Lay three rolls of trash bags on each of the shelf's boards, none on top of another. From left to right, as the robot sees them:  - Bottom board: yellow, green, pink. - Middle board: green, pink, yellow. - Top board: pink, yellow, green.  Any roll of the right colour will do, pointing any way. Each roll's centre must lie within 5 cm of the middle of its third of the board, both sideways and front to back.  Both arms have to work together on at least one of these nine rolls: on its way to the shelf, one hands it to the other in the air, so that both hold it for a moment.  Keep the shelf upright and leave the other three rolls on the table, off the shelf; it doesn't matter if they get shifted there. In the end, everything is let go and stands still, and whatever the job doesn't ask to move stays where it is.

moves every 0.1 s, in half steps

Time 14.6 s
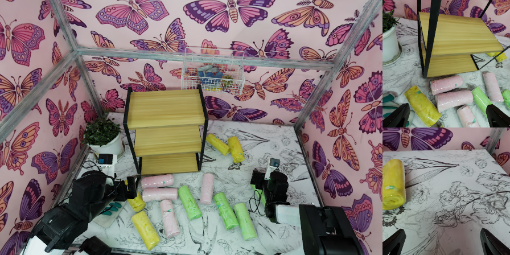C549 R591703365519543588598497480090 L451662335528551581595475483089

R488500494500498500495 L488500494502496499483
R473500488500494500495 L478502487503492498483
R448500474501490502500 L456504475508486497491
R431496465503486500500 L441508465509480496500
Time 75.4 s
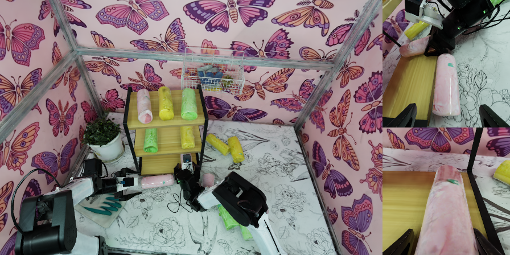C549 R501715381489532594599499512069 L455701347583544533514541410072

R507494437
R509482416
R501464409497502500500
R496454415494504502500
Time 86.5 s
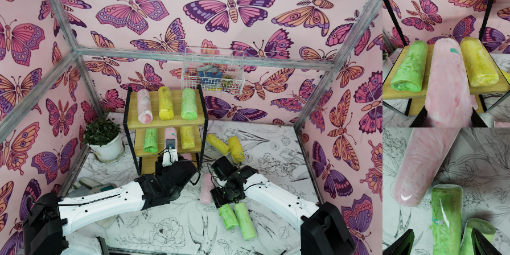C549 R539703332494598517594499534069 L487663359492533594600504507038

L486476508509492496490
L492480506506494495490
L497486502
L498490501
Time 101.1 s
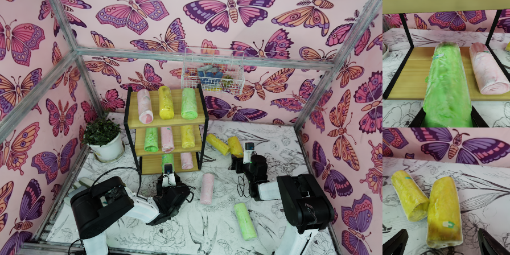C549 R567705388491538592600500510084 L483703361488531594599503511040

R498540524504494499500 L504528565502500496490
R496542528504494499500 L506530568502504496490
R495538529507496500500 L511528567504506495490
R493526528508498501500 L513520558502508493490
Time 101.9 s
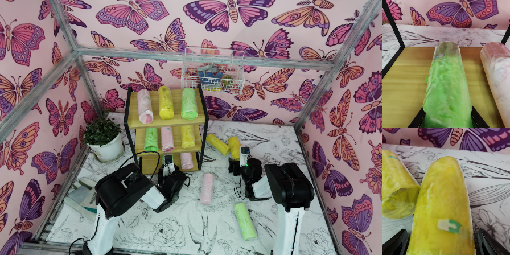C549 R566719393489538592599500512084 L481713378486531594599502514040

R498494507504500499460 L511496504502506496529
R496492505503500500460 L510496503500506497520
R496492505503500500477 L508500501
R496492505503500500482 L508500501
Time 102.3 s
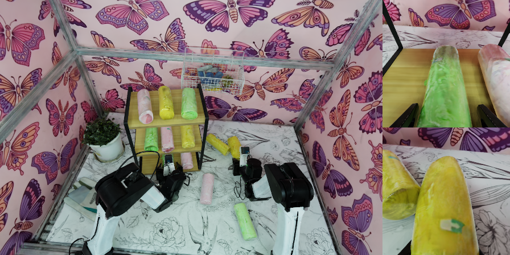C549 R566719394489538592599500512044 L482712378488531594599501512067

R496492505503500500482 L506500501
R498494504503500500482 L504500499
R500494503 L504498482
R501496502 L504498462
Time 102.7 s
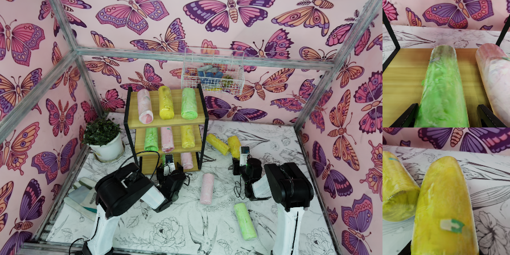C549 R566719394489537592599500512044 L482713378489531594599501511067

R500484500 L506490435
R499470498 L503480415
R501448494 L490460417500496497500
R502424493 L467452427496494498500
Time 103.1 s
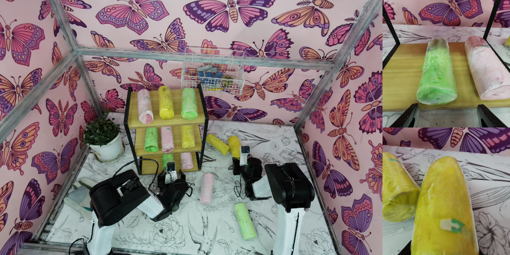C549 R566717394489537592599500512044 L485709367494532595600501506067

R506406485503508500490 L444450439491494502500
R510410477503514500490 L431452445485494504500
R496436455494524499490 L424458450480498507500
R479460436490530500490 L424466452476502508500
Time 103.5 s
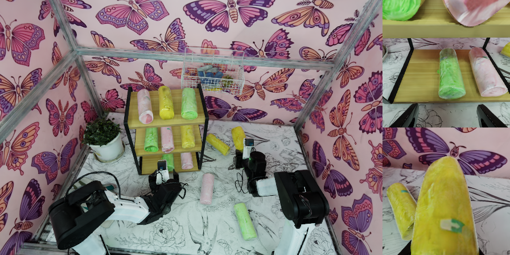C549 R566701393494532595600499507044 L478696360495534594600497507067

R462480423487534500490 L419476459473504511500
R464488419487538500490 L420484460470506513500
R471496419488540501490 L421488462468508514500
R476502418490542500490 L424490462466512515500
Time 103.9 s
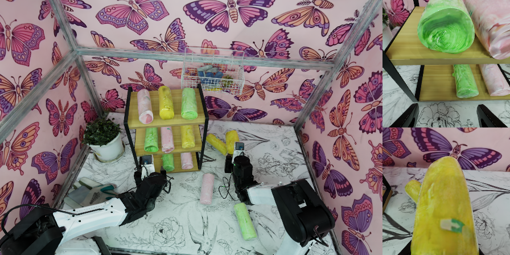C549 R555697383505535594600498496044 L466687357496541591600496506067

R477506420493542498490 L425488464466512515500
R477510420495540496490 L430480467468514514500
R478514418495538496490 L435472471471516512500
R481514419496538495490 L437468473471516512500
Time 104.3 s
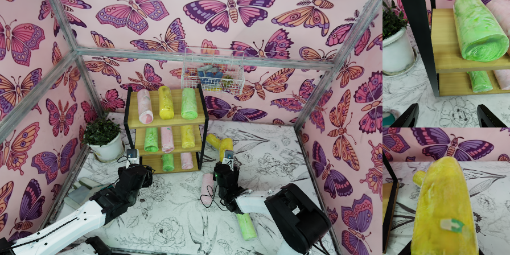C549 R546698374515537592599497485044 L456681355497549587600498504067

R486514418497534492490 L438470474473518511500
R486512418500530490490 L442470476473518508500
R490506417503524490490 L446470481476520505500
R493502415506518491490 L449468486478520504500
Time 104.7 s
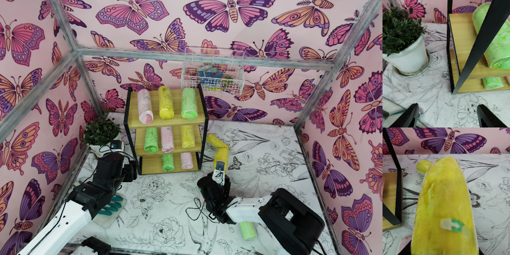C549 R537701360524537590597494477044 L442671355498557582600500502067

R501498412506510491490 L458470491482520503500
R509492406507504492490 L466472495486520501500
R512486403508498494490 L482484499487520500500
R504478406511492494490 L490490500489518498500
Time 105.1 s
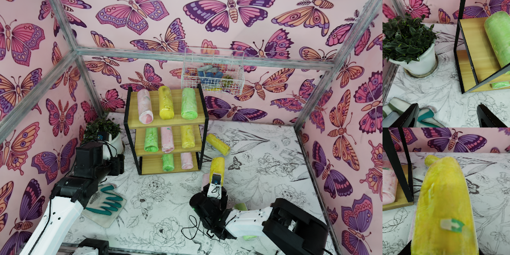C549 R533701348521535591598494480044 L433666357500560580600501500067

R492480416511488494490 L505496496492516499500
R482484423508484494490 L510498493494512499500
R470488437504484492490 L511500492497508500500
R463492448503484490490 L507500492
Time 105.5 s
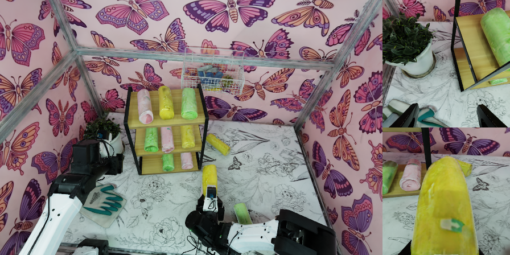C549 R524699335506531595600496495044 L433666357505562578600500494067

R454500459500484490490 L505498494
R443500468500482490490 L505498494
R434510479496484488490 L504498495
R432520486493484488490 L504496495
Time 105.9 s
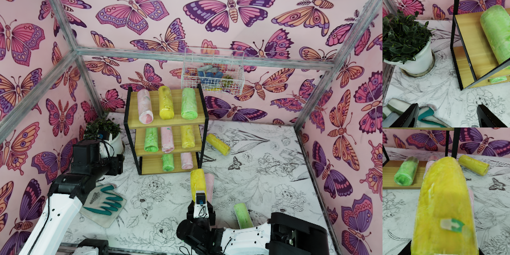C549 R513699331497532595600496505044 L433666357505563577600500493067

R426520495490484487490 L502494496
R426522498490484487490 L502494499
R425518504492484486490 L500494500
R424518505493484488490
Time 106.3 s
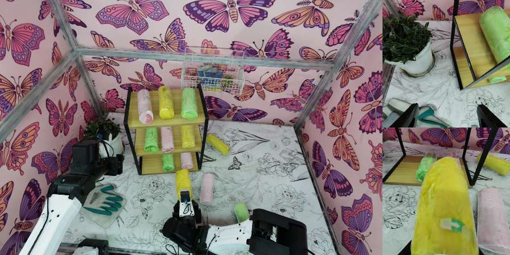C549 R499701333490535593599495513044 L433665356505563578600500493067

R425512507496486488490
R423506508497488490490
R422502509501490492490
R423500511501492492490
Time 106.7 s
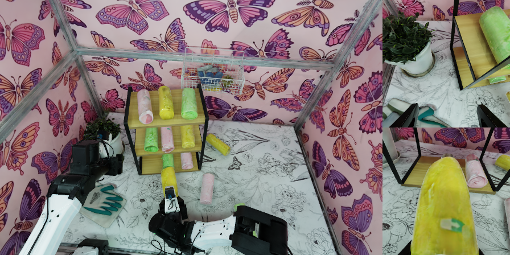C549 R485702336484536592598496518044 L433665356505563578600500493067

R429506519503496490490
R435506529503500490490
R449508546504506489490
R463510561506512491490
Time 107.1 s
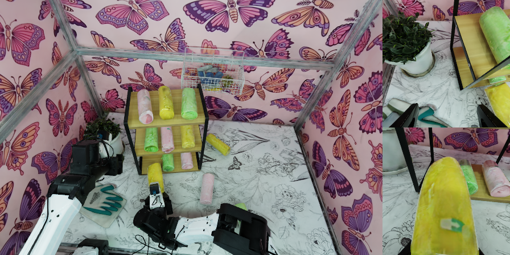C549 R471701341482533593598497520044 L433665356505563578600500493067

R482512569506518491490
R497512570506520491490
R508510557504518489490
R515508534503514490490
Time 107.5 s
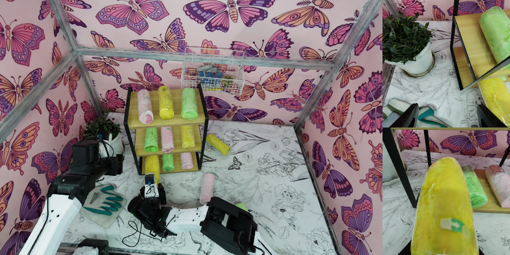C549 R467703351488531594599499513044 L433665356505563578600500493067

R512508526501510492490
R507508522501508492490
R504508525500506493490
R505508524500504493490
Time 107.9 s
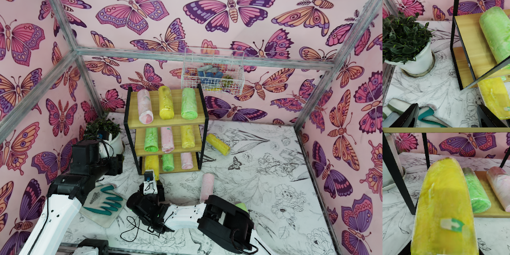C549 R466703355490530595599500511043 L433665356505563578600500493067

R507508520498504494490
R501510514498502494490
R494510512498500494490
R492512509498498494490
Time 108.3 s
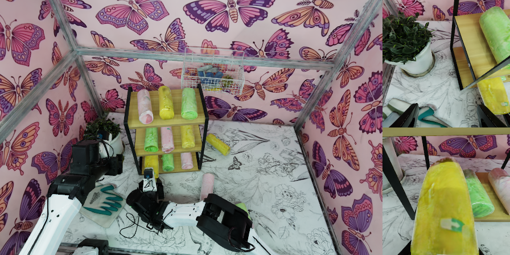C549 R464703357490530595599501511043 L433665356505563578600500493067

R495512506497498492490
R502510506497500492490
R505508504498500494490
R508508504497502492490
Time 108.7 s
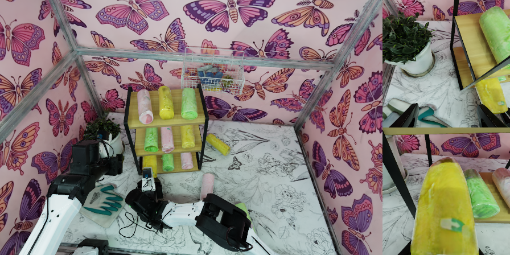C549 R463703357488530595599501512043 L433665356505563578600500493067

R510510503498502491490
R510510503498502491490
R510510503498502494490
R508508501498502494490
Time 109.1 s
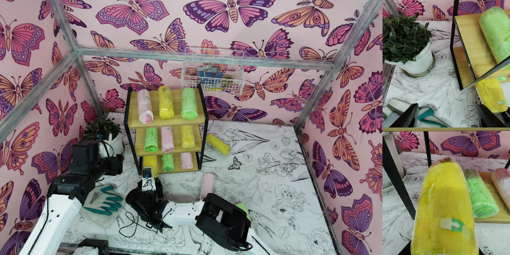C549 R464703358489531594599499512043 L433665356505563578600500493067

R506506501
R503502500
hold
hold
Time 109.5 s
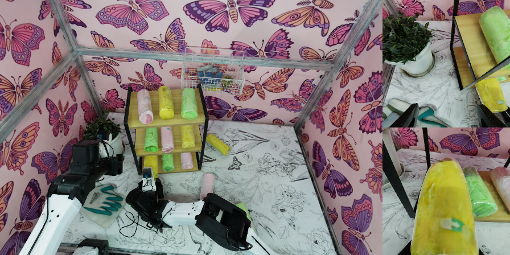C549 R464704357490532594599497512043 L433665356505563578600500493067

hold
hold
R498510521
R496522541
R494534562501502502490
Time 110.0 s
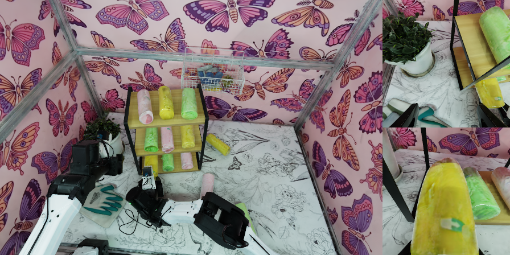C549 R464706361491532594599497510043 L433665356505563578600500493067

R491538572501502504490
R486534568
R480530563502496506490
R479522551502492506490
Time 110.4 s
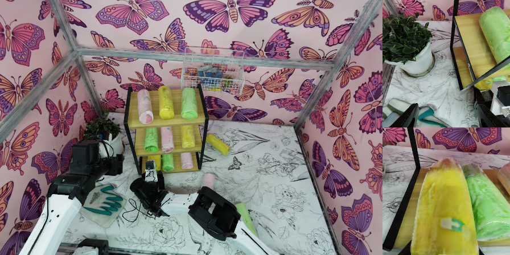C549 R465713372495532595600497507043 L433665356505563578600500493067

R480518543501492504490
R483508528501492504490
R482500516501492504490
R485496506501494504525
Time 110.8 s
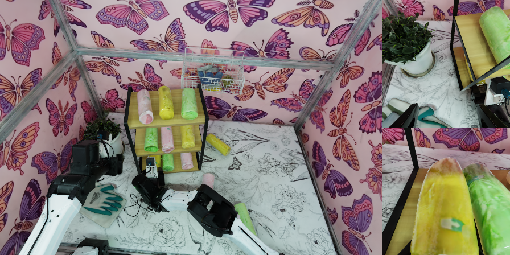C549 R464716378494532595600497507046 L433665356505563578600500493067

R484498502501494504525
R487498500501494504519
R489504498500494503500
R492506499
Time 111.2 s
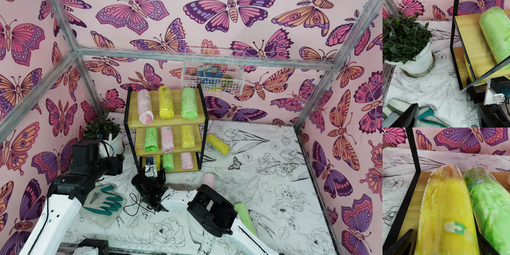C549 R463715378493531595600498508067 L433665356505563578600500493067

R492508496
R496506478
R500506460
R507500437
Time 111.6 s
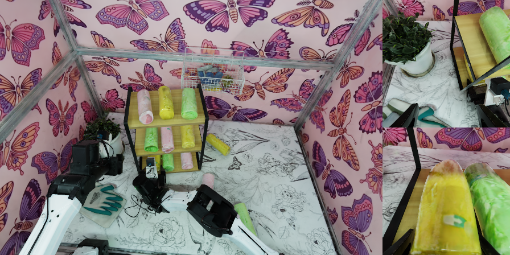C549 R463717377492531595600499509067 L433665356505563578600500493067

R506478415
R503472405498496497523
R501464409499498498523
R505456424500500500512
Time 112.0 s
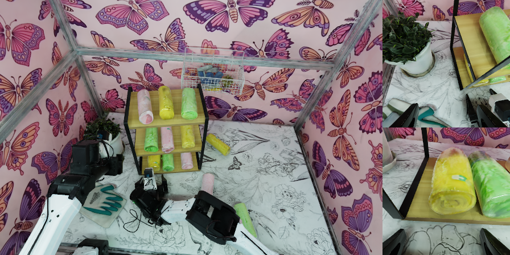C549 R462718363489533594599496513089 L433665356505563578600500493067

R513446438502502503500
R515444451504502505500
R515438454504504505500
R513434455504506505500
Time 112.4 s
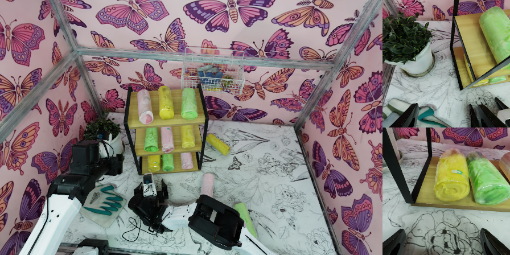C549 R463714356488533594599496514089 L433665356505563578600500493067

R512434466504508505500
R514436479502508503500
R516450491502508503500
R515460494503508500500
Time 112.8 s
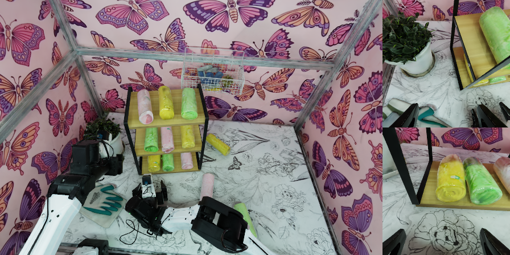C549 R464710353489532594599497513089 L433665356505563578600500493067

R511464494501506502500
R511462494502506503500
R506460495504504505500
R506458495504504505500
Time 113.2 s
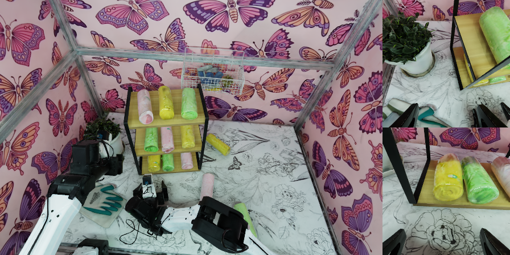C549 R465709353491532594599496511089 L433665356505563578600500493067

R505462496504504505500
R504476495
R502494496
R501508494
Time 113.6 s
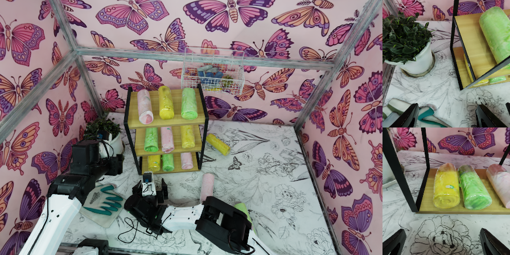C549 R465704353491531595600498509089 L433665356505563578600500493067

R500510497
R500508497
R502508499
R500508500
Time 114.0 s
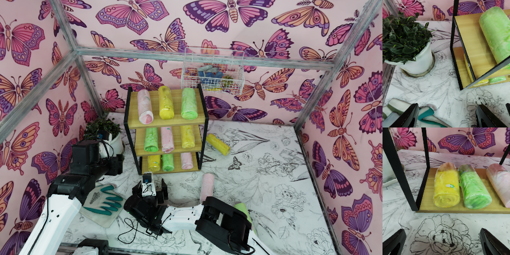C549 R465704353491531595600498510089 L433665356505563578600500493067

R500508500
R500508500
R500508500
R500506500
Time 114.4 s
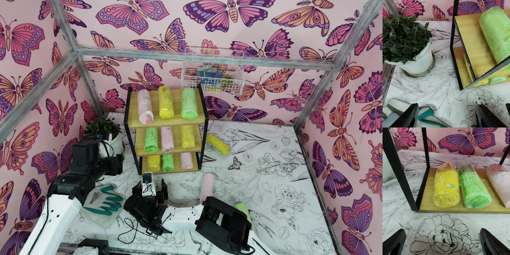C549 R465704353491531595600498510089 L433665356505563578600500493067

R500506500
R500506500
R500506500
R500506500
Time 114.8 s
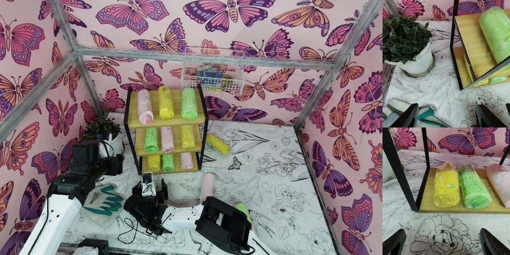C549 R465704353491531595600498510089 L433665356505563578600500493067

R500506500
R500506500
R500506500
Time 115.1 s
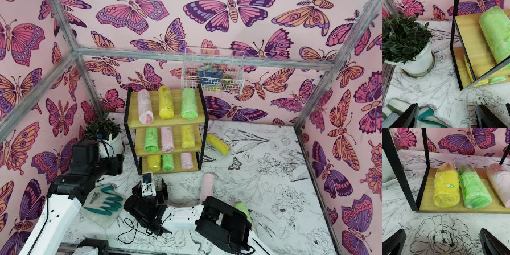C549 R465704353491531595600498510089 L433665356505563578600500493067

R500506500
R500506500
R500506500
done
